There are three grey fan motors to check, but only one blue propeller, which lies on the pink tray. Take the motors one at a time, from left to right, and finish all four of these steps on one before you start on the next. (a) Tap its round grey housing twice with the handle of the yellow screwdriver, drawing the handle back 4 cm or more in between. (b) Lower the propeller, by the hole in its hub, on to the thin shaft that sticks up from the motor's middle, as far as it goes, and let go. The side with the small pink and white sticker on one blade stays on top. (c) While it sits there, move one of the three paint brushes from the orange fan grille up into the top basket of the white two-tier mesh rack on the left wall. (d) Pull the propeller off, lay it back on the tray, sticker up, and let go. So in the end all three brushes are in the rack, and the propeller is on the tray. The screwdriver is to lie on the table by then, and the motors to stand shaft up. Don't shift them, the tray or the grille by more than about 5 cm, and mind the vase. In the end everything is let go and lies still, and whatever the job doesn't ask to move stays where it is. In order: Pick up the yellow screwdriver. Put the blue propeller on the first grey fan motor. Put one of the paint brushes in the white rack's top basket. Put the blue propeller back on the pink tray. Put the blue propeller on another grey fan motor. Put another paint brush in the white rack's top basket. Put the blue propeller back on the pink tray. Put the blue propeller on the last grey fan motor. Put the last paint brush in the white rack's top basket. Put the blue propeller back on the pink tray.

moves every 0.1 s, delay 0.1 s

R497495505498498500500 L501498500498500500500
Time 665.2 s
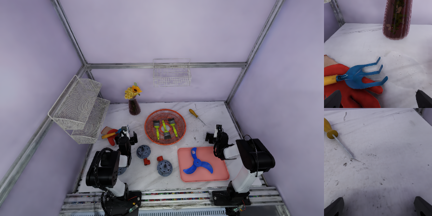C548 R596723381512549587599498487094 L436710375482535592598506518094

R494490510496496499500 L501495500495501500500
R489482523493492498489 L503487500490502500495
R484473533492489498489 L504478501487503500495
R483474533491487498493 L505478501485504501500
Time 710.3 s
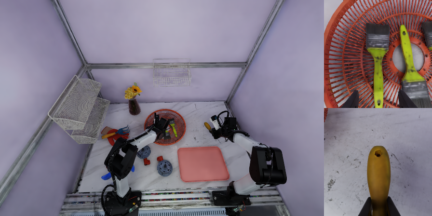C548 R587710379472576559591501542020 L491710379495580560600500508050

L503493508505497501500
L502494507504498501500
L501497505503498501500
L499499502
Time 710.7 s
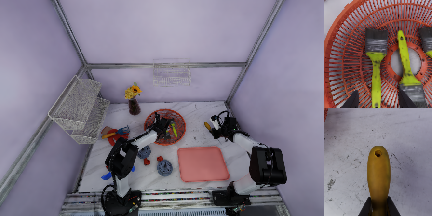C548 R587710379472576559591501542020 L491709381493578562600501510050

hold
hold
hold
hold
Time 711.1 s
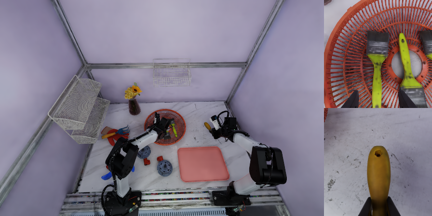C548 R587710379472576559591501542020 L491709381492577563599501511050

L500505502
L499509504
L497518510499501500489
L495523513499501500489
L495524512499501499494
L495522511
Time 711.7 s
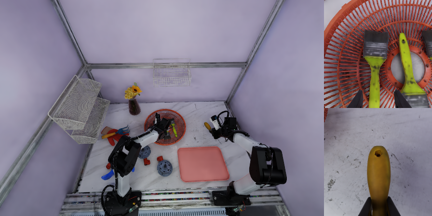C548 R587710379472576559591501542020 L491714385491577563599502512040

L496519509
L497518506498503499500
L497515502497503500500
L497514501497503500500
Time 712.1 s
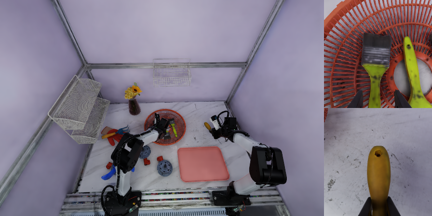C548 R587710379472576559591501542020 L491718388492576564599501512040

L497513501497503500500
L497514502498502500500
L496515502497502500500
L496514502497502500500
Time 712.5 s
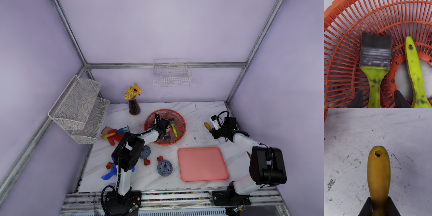C548 R587710379472576559591501542020 L491720389492576564599501512040

L496512502497502500500
L497509501498502499500
L498507500498502499500
L498505500498502499500
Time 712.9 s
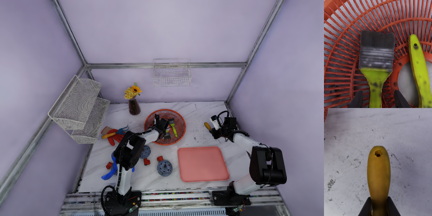C548 R587710379472576559591501542020 L490721389491576564599501512040

L498506499498502499500
L498506498497503500500
L497506498497502500500
L497506498497502500500
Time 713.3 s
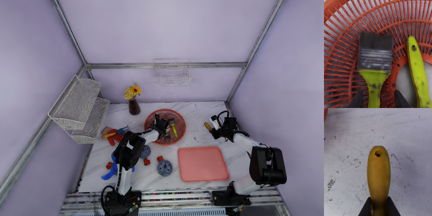C548 R587710379472576559591501542020 L491721390492576564599500511040

L498506497
L499505497
L499504497
L499503497
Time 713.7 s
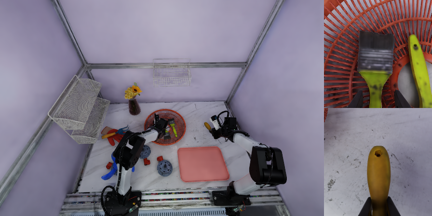C548 R587710379472576559591501542020 L490722390494577563600500510040

L498502498
L499501498
hold
hold
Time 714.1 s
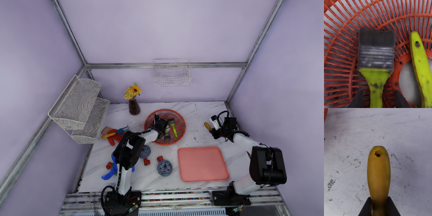C548 R587710379472576559591501542020 L490723389493578562600501510040

hold
L499500500500500500460
L499500500500500500460
L500499500500500500483
L500499500500500500485
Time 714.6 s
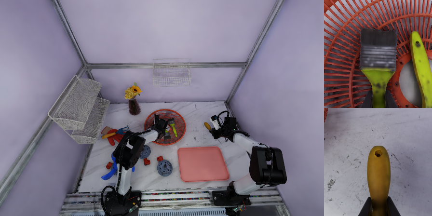C548 R587710379472576559591501542020 L490723389493578562600501510016

L500499500500500500485
L500499500500500500485
L500492500
L500485500
L499465500
L498445500
L488427499503500499490
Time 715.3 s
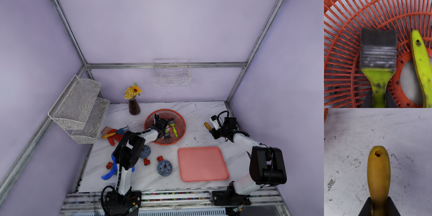C548 R587710379472576559591501542020 L489721388492580559599503510016

L479415500506500498490
L465417497506500498490
L456424495505500499490
L453431492505501500490
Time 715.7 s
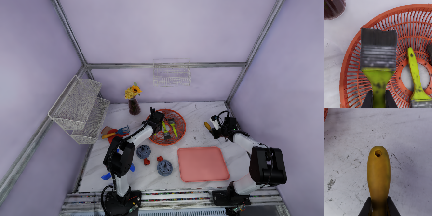C548 R587710379472576559591501542020 L480699388492577563599501512016

L453433490505502500490
L455431490505503500490
L456429491506504499490
L456428491506505499490
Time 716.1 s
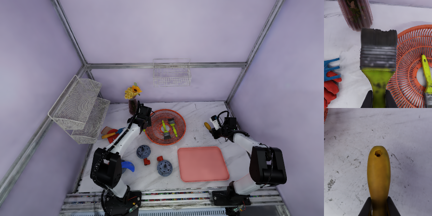C548 R587710379472576559591501542020 L465685385490576564599502513016

L456429489506505500490
L457431488506505500490
L458432487506505500490
L458433486506506500490
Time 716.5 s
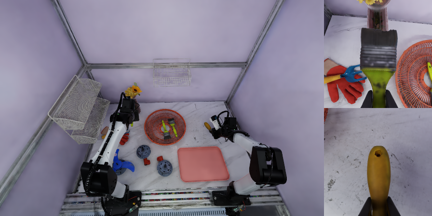C548 R587710379472576559591501542020 L448666383490573567599501514016

L459432485506506500490
L460432484506506500490
L461434484506507500490
L464445488504507500490
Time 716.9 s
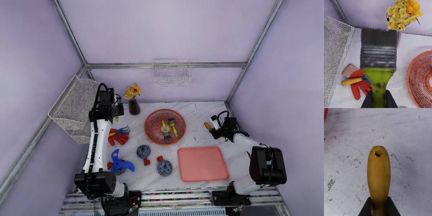C548 R587710379472576559591501542020 L430646379488569571599501516016

L465457492502507500490
L470471497502508500490
L472477500504508499490
L472483504506507500490
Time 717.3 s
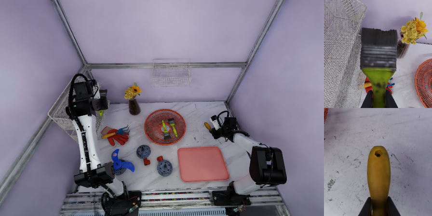C548 R587710379472576559591501542020 L413632377488566574599501515016

L471484510509507500490
L470484514511507501490
L472482516513506501490
L480478517513506503490
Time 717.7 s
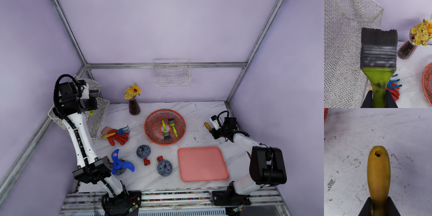C548 R587710379472576559591501542020 L401633378490565575599498515016

L485475516514506503490
L488474515514506504490
L487475513513505504490
L488477512512504504490
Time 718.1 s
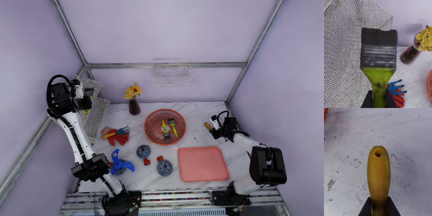C548 R587710379472576559591501542020 L396632380491562578599498513016

L490478512511504504490
L493478510510504503490
L494478509510504503490
L494478509510503503490
